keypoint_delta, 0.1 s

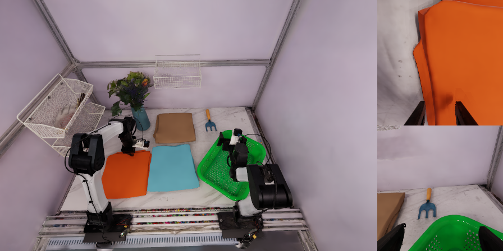R 225 704 530, 0 9 100, 100 9 0, 92. L -342 831 497, -1 100 -3, 7 -3 -100, 37. Camera 864, 0 76 65, 100 0 0

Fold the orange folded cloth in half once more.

L500515501500501508499499499
